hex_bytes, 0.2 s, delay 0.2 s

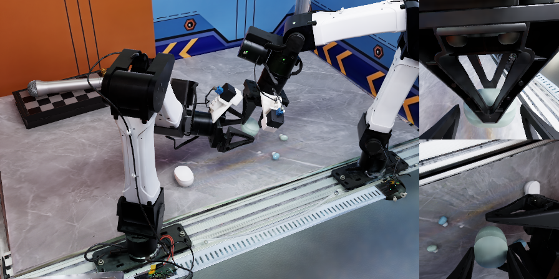R 108 652 916, -34 94 -5, -93 -34 -12, 40. L 90 676 914, 96 24 15, 15 3 -99, 76. Camera 790, 0 61 79, 100 0 0

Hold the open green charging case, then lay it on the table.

8008008008008008009E38048018008008008002D2
